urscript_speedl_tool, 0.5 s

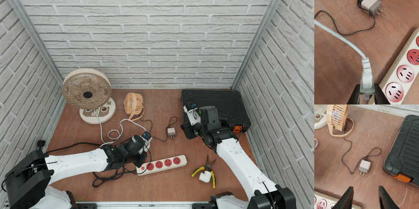R 136 697 441, -38 69 62, 89 9 44, 36. L -68 801 350, 38 80 46, 77 0 -64, 19. Camera 881, 0 78 63, 100 0 0

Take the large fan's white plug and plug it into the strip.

speedl(in_tool([-0.018, -0.102, -0.009, 0.41, -0.47, -0.07]), a=5) # right
rq_move(151) # right
speedl(in_tool([0.012, -0.010, -0.011, -0.05, 0.60, 0.32]), a=5) # left
rq_move(255) # left
